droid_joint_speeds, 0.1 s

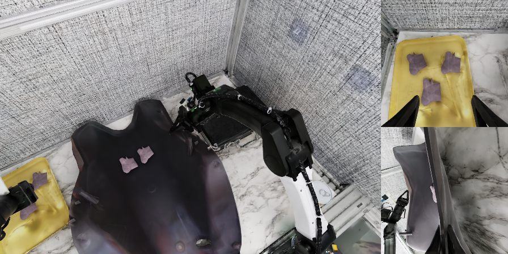R joints 4 136 111 -44 -53 43, 515 -141 111, 18 80 -57, -39 -47 -79, 8. L joints 7 121 94 -21 0 4, 557 368 123, 66 8 -75, 6 -100 -6, 67. Camera 152 -2 752, 46 -27 -85, -51 -86 -1

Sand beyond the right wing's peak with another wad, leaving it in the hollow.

[0.00, 0.00, 0.00, 0.00, 0.00, 0.00, 0.99, 0.21, 0.15, -0.15, 0.27, 0.19, 0.13, 0.26]
